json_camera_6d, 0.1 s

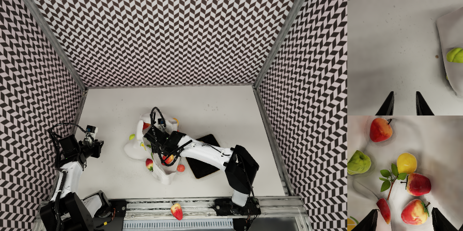R -54 131 911, -17 6 98, 98 -13 18, 69. L -372 134 947, 19 -25 95, 97 19 -14, 29. Camera 978, -2 -54 -84
{"right": {"position": [-0.054, 0.131, 0.911], "rotation": [-0.139, -0.989, 0.041, 0.975, -0.130, 0.178], "gripper": 0.069}, "left": {"position": [-0.372, 0.134, 0.947], "rotation": [0.148, -0.948, -0.282, 0.971, 0.193, -0.140], "gripper": 0.029}}

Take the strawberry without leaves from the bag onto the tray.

{"right": {"position": [-0.120, 0.101, 0.949], "rotation": [0.138, -0.987, 0.081, 0.959, 0.153, 0.238], "gripper": 0.069}, "left": {"position": [-0.372, 0.134, 0.947], "rotation": [0.148, -0.948, -0.282, 0.971, 0.193, -0.140], "gripper": 0.028}}
